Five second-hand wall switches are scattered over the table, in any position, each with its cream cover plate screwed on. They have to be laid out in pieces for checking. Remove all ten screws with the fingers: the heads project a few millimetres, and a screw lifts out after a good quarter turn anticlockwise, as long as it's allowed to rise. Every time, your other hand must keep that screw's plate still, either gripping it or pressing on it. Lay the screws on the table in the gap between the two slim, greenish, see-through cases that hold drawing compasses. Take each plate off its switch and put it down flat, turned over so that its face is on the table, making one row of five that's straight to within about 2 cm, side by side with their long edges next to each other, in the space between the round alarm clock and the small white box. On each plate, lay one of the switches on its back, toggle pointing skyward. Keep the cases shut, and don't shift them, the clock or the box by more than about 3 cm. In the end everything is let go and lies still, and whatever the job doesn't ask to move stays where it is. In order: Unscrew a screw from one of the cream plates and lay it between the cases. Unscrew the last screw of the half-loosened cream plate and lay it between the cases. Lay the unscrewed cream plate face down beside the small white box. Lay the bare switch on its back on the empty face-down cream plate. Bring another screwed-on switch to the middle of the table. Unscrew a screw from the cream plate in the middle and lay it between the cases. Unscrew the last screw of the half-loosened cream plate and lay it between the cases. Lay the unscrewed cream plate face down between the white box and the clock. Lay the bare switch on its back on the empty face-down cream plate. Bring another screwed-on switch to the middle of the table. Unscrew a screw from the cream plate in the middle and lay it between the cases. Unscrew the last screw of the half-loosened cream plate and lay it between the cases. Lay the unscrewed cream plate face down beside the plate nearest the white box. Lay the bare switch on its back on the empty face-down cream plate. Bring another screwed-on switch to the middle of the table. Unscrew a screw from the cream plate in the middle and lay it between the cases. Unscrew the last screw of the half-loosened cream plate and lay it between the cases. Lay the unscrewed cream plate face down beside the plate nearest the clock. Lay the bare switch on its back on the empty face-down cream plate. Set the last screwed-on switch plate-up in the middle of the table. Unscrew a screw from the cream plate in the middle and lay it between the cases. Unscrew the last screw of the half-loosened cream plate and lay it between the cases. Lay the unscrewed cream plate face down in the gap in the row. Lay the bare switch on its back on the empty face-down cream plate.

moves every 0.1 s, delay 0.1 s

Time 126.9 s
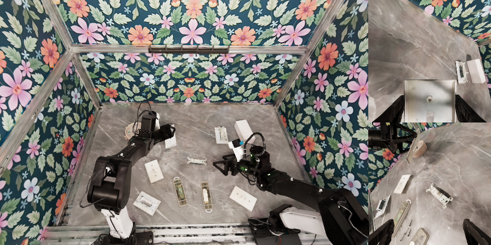C551 R544699354422544545563549560091 L485697395546561565581442497066

R520510510514508487500 L480535516489501520490
R522511512516510486500 L478539515487501523490
R518508509513508489500 L481533513489500519490
R519507511515508488500 L479538513488500521490
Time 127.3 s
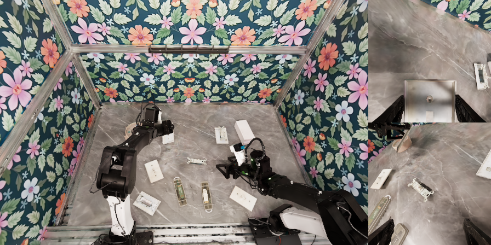C551 R551706355433551554574533559091 L482703404535571560590456499066

R519504515518509487500 L478542511486501523490
R515502512515507490500 L482535511489501519490
R512501510514507490500 L483538507488501519490
R508495511515507490500 L483538501487501519490
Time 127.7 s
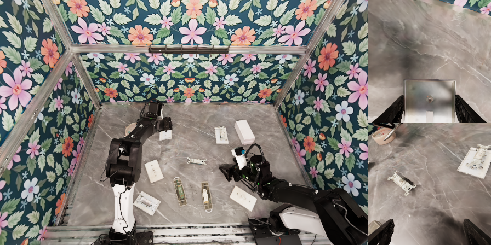C551 R557711357445553565581516556091 L477711411522581554596473501066

R507495509515507490500 L485536506488501519490
R506495509512506493500 L487532500490501515490
R506492508509505497500 L490532493489501515490
R503490507507504500500 L492530491490501514490
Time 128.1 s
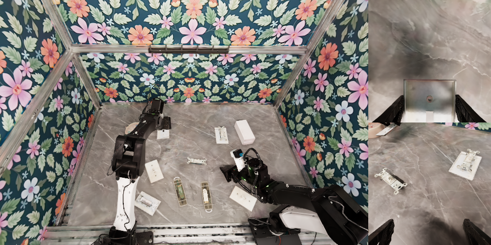C551 R558713358453553571584503553091 L474716415512586549599485502066

R501490505506502501500 L494528494491501514490
R499491504505501501500 L494528493491501513490
R499492503504501502500 L493526492491501511490
R499493502503500502500 L493525491492501509490
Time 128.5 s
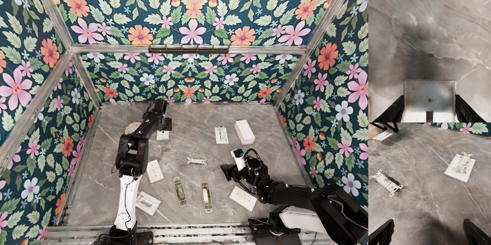C551 R559712359455551573585501552091 L474719417505588547600493502066

R499495501 L493524490493501507490
R499496501 L495525490494500506490
R499497501 L496523491495500505490
L496522491495500505490
